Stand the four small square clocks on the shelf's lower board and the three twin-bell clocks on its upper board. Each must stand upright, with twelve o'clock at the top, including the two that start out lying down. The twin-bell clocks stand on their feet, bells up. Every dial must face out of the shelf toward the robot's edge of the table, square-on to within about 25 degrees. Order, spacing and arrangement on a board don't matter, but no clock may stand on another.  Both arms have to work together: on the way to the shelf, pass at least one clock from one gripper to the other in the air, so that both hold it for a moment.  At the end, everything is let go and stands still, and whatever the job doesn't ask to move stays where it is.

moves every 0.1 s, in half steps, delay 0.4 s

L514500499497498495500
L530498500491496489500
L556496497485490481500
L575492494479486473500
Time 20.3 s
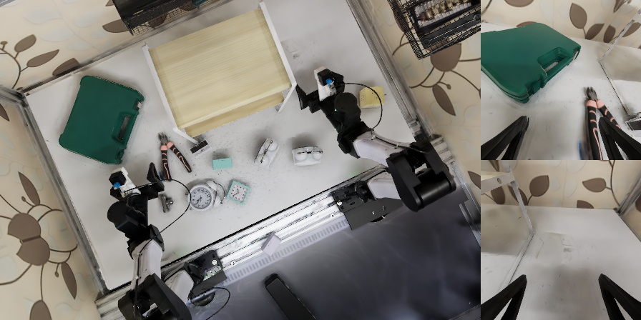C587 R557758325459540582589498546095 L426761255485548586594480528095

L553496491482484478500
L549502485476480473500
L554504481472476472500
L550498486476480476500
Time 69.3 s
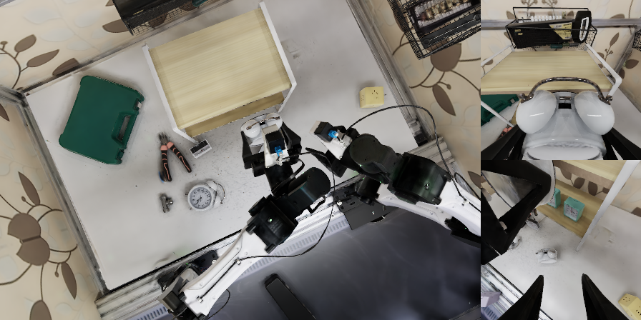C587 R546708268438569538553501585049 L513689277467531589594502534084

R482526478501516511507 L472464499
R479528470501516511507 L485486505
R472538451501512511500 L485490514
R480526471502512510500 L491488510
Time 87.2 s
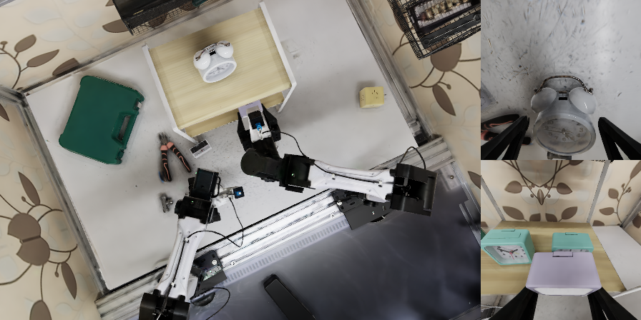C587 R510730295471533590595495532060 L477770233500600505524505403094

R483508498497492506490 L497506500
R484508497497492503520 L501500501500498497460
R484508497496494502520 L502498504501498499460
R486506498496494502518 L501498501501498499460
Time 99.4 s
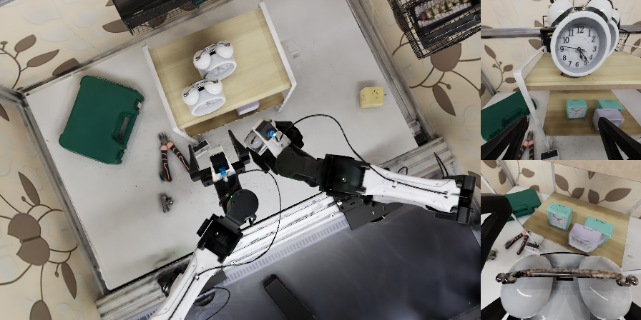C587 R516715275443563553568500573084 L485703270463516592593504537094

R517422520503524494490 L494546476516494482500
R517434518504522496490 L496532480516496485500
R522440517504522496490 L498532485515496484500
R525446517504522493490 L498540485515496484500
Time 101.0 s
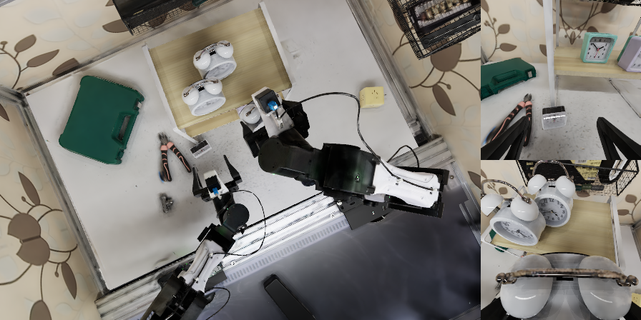C587 R515679283458563566585501553084 L481747259464521591593495538090

R513492509505510497490 L499496504509496490500
R513494509507508498490 L496494510508496491500
R515496511507508498490 L492496512505494494500
R513496509507508495490 L492500515504494496500
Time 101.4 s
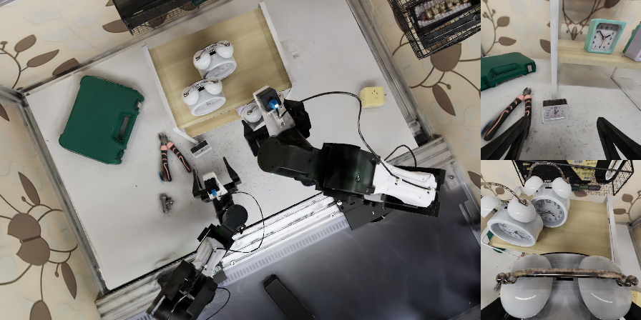C587 R515679283459563566586501552084 L481752258464521591592493538090

R513492509507508498490 L497498516504494496500
R515492508507508498490 L501492517508496494500
R513492509507508498490 L504486514509496492500
R513492509507508498490 L505484510509498492500
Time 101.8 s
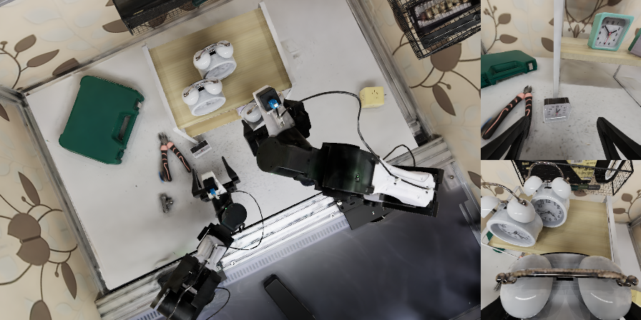C587 R515679283460564566586501551084 L479754259462522590592494540090

R513492509507508498490 L505480510509498492500
R513492509507508498490 L505480510509498492500
R513492509507508498490 L505480510509498492500
R512492508506506500490 L505480510509498492500
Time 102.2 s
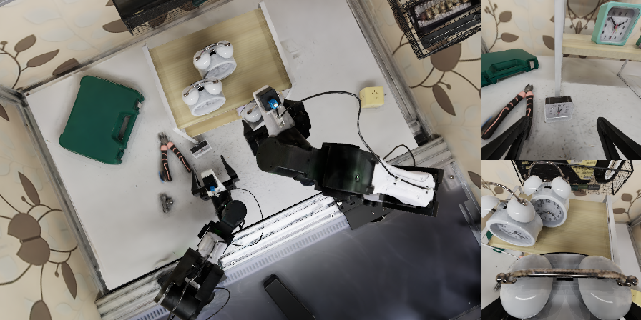C587 R515679283460564566586501551084 L479756260461523589591495541090

R509494505506504500490 L503480508509498492500
R504498501 L503482508508498494500
R503498500 L502486504507498495500
L500488503505498497500
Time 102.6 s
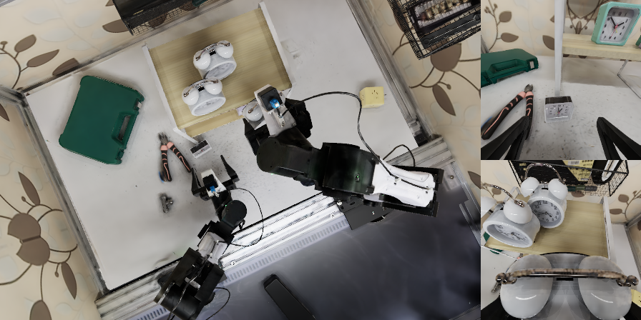C587 R516678284462562568587499549084 L479755260462523589591495541090

L500490503505498497500
L499490501
L499492501
L499492501
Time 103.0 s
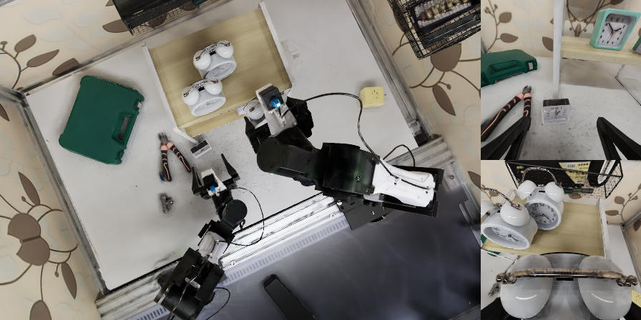C587 R516678284463562569587498548084 L479754260462522590591493541090

L499494501
R503496500 L499494501
R503494500 L499494501
R503492500 L499494501
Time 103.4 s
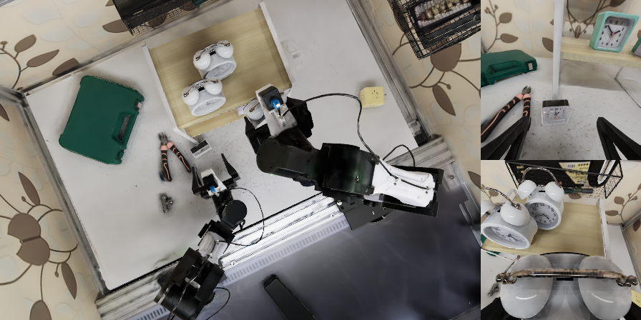C587 R516678284463562569587497549084 L480754261462521590591492540090

R503492500 L499494501
R503492500 L499494501
R503492500 L499494501
R503492500 L500496500
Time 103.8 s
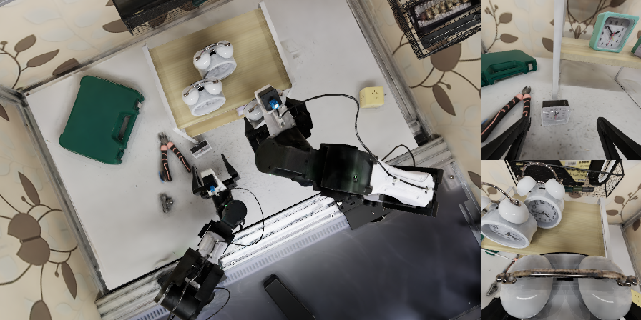C587 R516679284464562569587497549084 L480754261462521590591491540090

R503492500 L499496499
R503490500
R503492500
R503492500
R503492500
R495492520 L492510506496494502500
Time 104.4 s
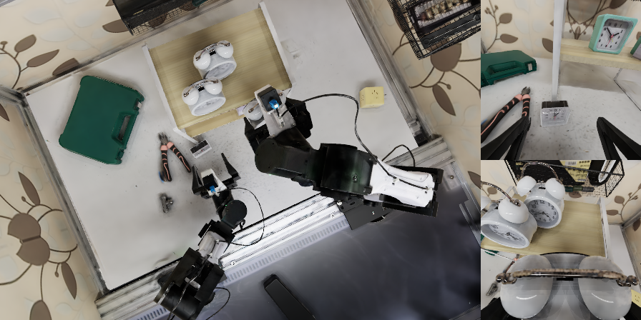C587 R516679284464562569587497549084 L480753261462521590591491540090

R490492542503500505490 L487524515493492505500
R479496565505500507490 L476542527488488508500
R470504578505498507490 L470560530482486511500
R463510569503494505490 L470558530484486509500
R456512558502490504490 L476550530488488508500
R456520543500488503490 L480546522488490508500
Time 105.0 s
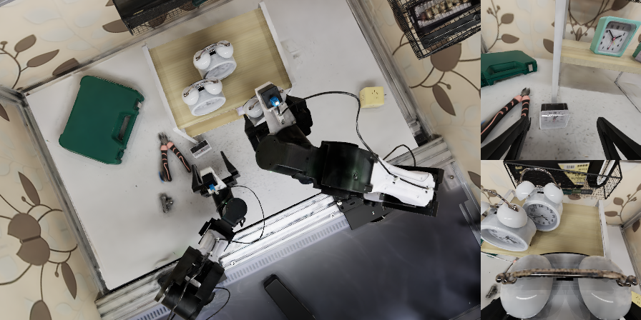C587 R516678289464560571589498546084 L478755263459521589590492544090

R457532536499488501490 L481542518489492506500
R462540525497490500490 L484534515490492505500
R467536516497490500490 L484532512490494505500
R474516509499492504490 L489526503493496505500
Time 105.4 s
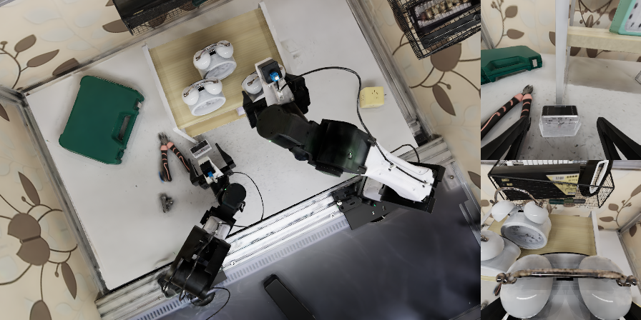C587 R515678299464557574589499545084 L474762269452525584586497550090

R482504505497492506490 L491522498492498506500
R489504501496494502514 L494518495493498505460
R492506500496494502512 L496512496495498503460
R493504499496494502511 L496512496495498503460
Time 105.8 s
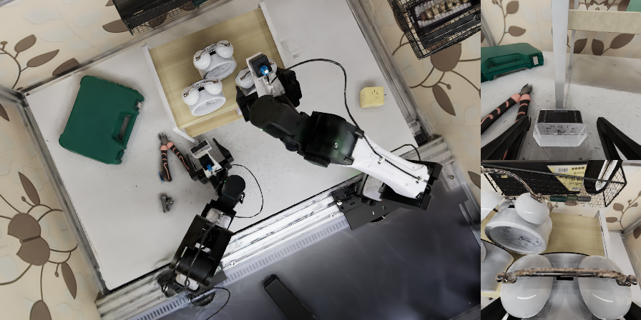C587 R511684302463558573589497546084 L472765272449526582585499553090

R494506500496494499500 L496512496495500503460
R496508499496494499500 L496512496495498503460
R497510497494494497500 L496512496495500503460
R504494487494494497500 L496512496495500503490
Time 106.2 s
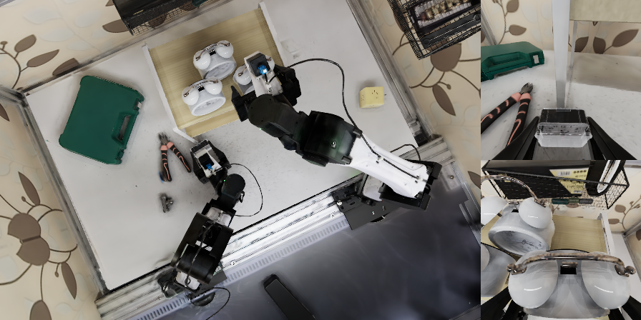C587 R510684303462557573588499547094 L472766272449526582585499553059

R510480474494494497500 L497512495495500503490
R520460459494494497500 L501500484495500503490
R527454449494494495500 L506488473495498503490
R543460455493498496500 L517464469496502504490
R559476470490500496500 L525442466499504504490
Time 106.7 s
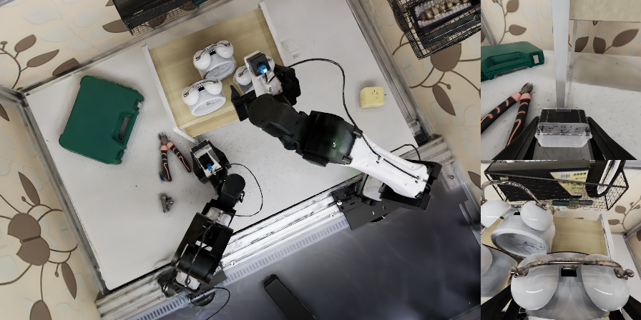C587 R511681302462556574588499547094 L472766272449526582585499553059

R553502486488502492500 L530428479499508504490
R548506489490500493500 L527428484496508507490
R538498491493498499500 L525436490495508509490
R527502494493498499500 L528434498493510510490
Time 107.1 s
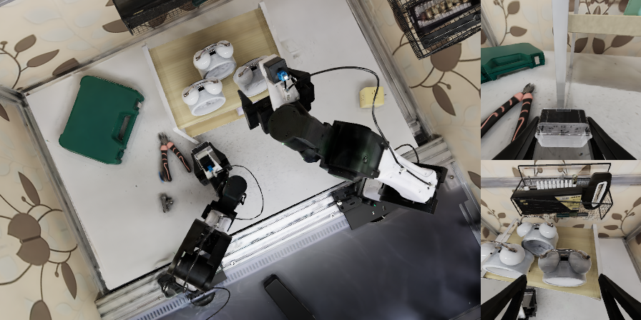C587 R516668296457552574588505548094 L475760270450525583585498552059

R515510495493498496500 L533430502495510512490
R501520496490496493500 L531426504495512512490
R496526496491496492500 L533424505495512512490
R496524496491496492500 L531424504495514512490
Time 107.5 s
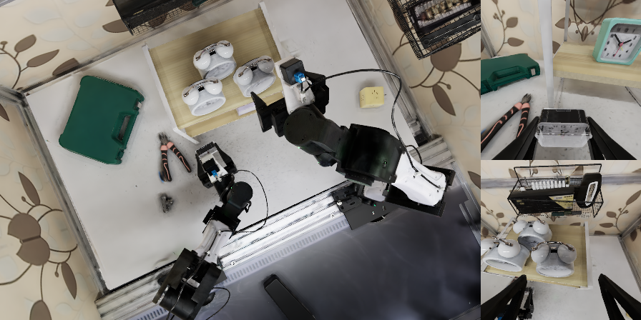C587 R522665295457551574588506547094 L480747269454523586587495548059

R494524497491496492500 L531430504495514512490
R494524497491496492500 L526452501492512512490
R493524499493496493500 L523462502491512510490
R491524498493496493500 L521468503492512509490
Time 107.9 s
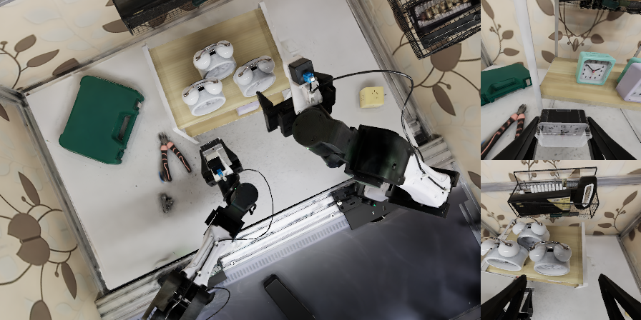C587 R523665294457551574588507546094 L484734271457520588589495545059

R491524498493496493500 L521466503493514507490
R491524498493496493500 L521464503497512506490
R493524499493496493500 L521466503497512506490
R493524499493496493500 L519472503497512506490
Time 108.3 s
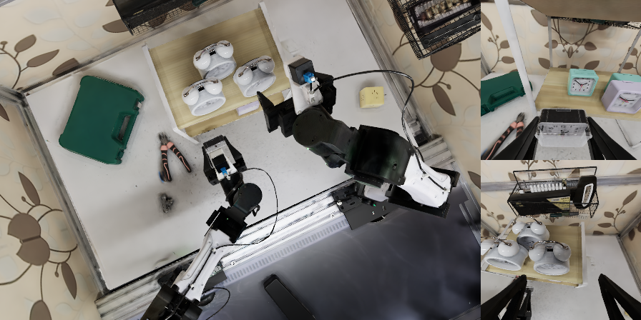C587 R523665294457552574588506546094 L486727272459520589591498542059

R491522498493496493500 L515480508496510504490
R491520498491496495500 L509486511497508503490
R493520499491496495500 L508488515499508501490
R493520499493496493500 L505492518497508503490
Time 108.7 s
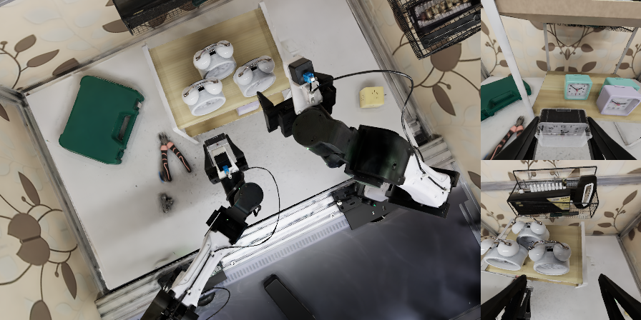C587 R523665294458552574588506546094 L488723273461520590592499540059

R491520498494496495500 L502496515497506503490
R491520498494496495500 L505496512497506503490
R491520498494496495500 L509500508497506503490
R490518499494496495500 L509500508497506503490
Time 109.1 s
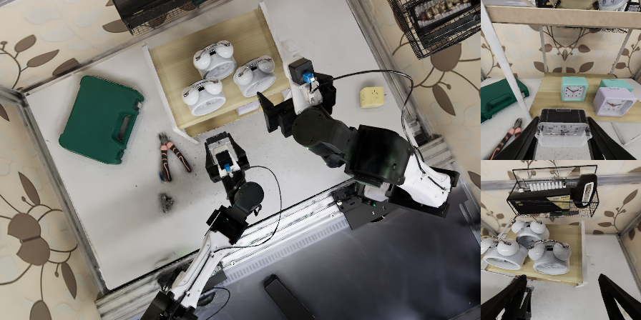C587 R524665294458552574588506546094 L488722274463520591593499538059

R491518498494496495500 L509500508499504504490
R491518498494496495500 L507500507499504504490
R491516498494496495500 L507498507
R491518498494496495500 L507496507
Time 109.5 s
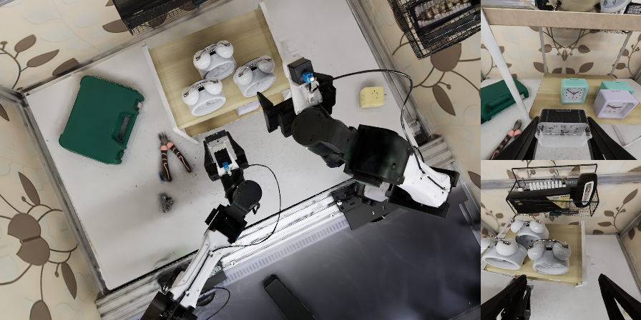C587 R524666294458552574588506546094 L488721274463520591593499538059

R491518498494496495500 L507496507
R493516499494496495500 L507496507
R493516499494496495500 L507496507
R491516498494496495500 L507496507
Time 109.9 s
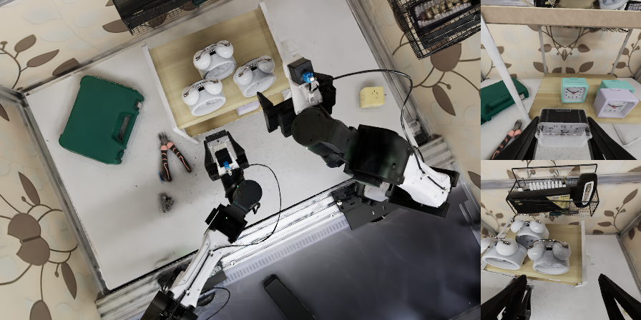C587 R524666294458552574588506546094 L488722275463520591593500537059

R491518498494496495500 L506496505
R491516498494496495500 L506496503
R491516498494496495500 L504496501
R491518498494496495500 L504498501
R491516498494496495500 L504498501
R491518498494496495500 L503498503
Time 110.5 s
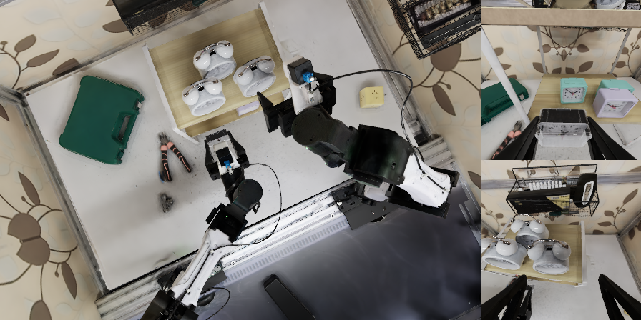C587 R524666294458552574588506546094 L488722275464520591593501537059

R493518499494496495500 L503498503
R493518499494496495500 L504498501
R491516498494496495500
R491518498494496495500
R491518498494496495500
R491518498494496495500
R491518498494496495500
R491518498494496495500
R493516499494496495500
R493514499496496496500
R496508502
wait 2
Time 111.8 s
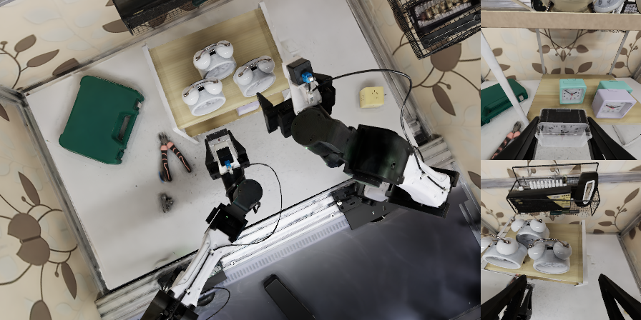C587 R523667294458554573588506547094 L489721275464520591593501536059

hold
hold
L494500516
L487498529
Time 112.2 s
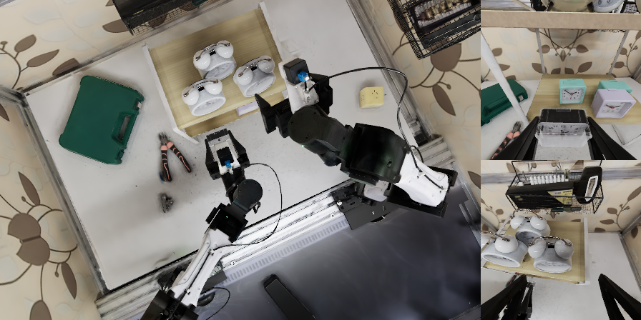C587 R523668294457555572588506548094 L489721275464520591593501536059

L481500545503500500490
L477500552
L480504549
L484506545
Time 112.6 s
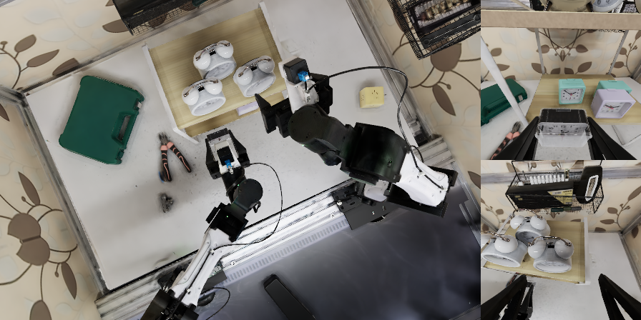C587 R523668294457555572588506548094 L489721277465520591593501536059

L488508535
L492512527
L494514519
L496514513
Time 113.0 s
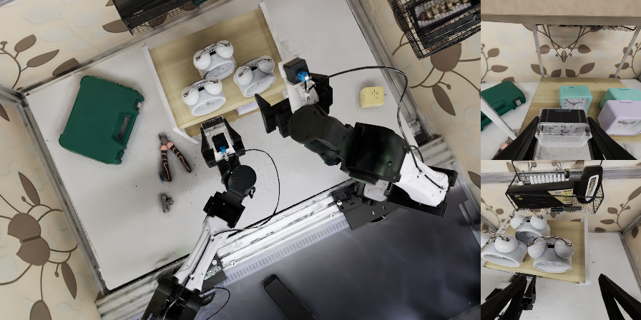C587 R522668294457555571588506548094 L485723285464520591593501537059

L496506507
L495502503
L494500500503500500520
L493502499501500501520
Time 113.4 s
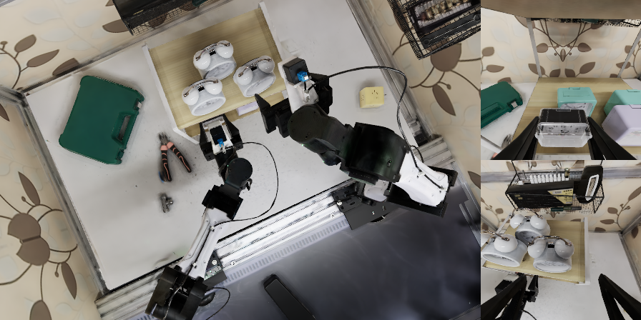C587 R522668294457555571588505548094 L485726288465520591593501536059

L493504499501500501518
L491508498
L491512498
L490514496
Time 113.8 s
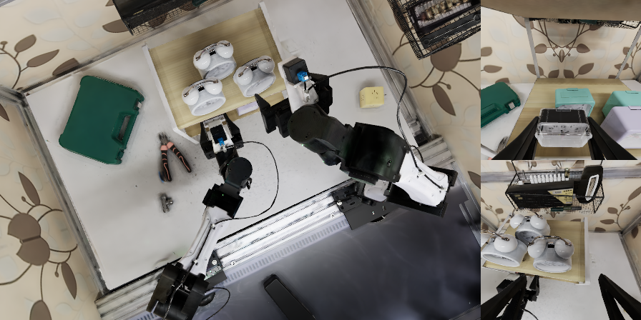C587 R522668294457555571588505548094 L485725289465518592594500535076

L490516496
L497514476
L505510459
L516508431
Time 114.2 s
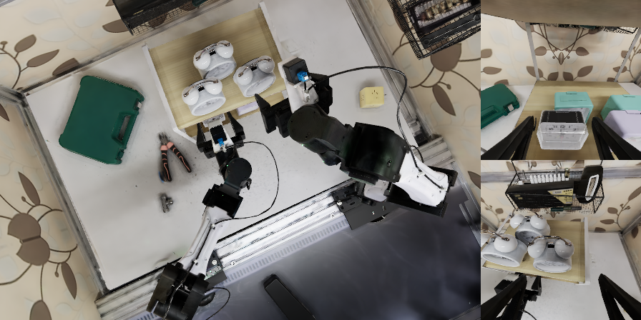C587 R522668294457555571588505548094 L485724289466517592594499535077

L519496415
L509494427497494500500
L496502435497490500500
L492516440493490502500
L492526440492490503500
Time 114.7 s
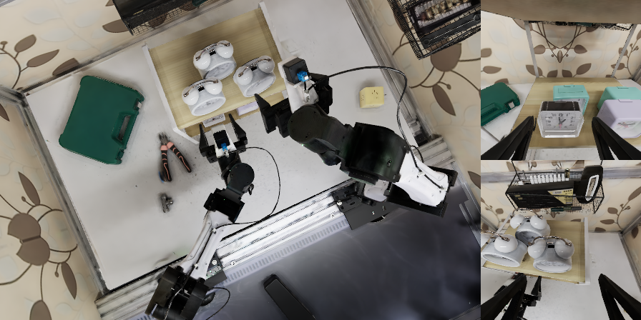C587 R522668294457555572588506548094 L489724283468517593595500532077

L494520444495492503500
L490516451496492502500
L487516461496492502500
L485516465496492502500
